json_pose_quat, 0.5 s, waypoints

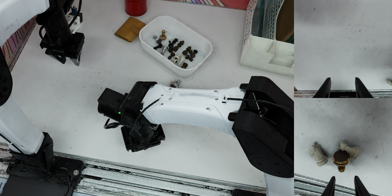R 107 48 34, -1 -4 -100, 45 -89 3, 30. L 289 299 129, -1 0 -100, -2 -100 0, 41. Camera -121 3 717, 48 8 -87, 17 -98 1
{"right": {"position": [0.107, 0.048, 0.034], "rotation": [0.017, 0.973, 0.231, -0.010], "gripper": 0.030}, "left": {"position": [0.289, 0.299, 0.129], "rotation": [0.000, 1.000, -0.008, -0.004], "gripper": 0.041}}

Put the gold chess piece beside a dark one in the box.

{"right": {"position": [0.108, 0.052, 0.011], "rotation": [0.005, 0.974, 0.227, -0.003], "gripper": 0.031}, "left": {"position": [0.289, 0.299, 0.130], "gripper": 0.042}}
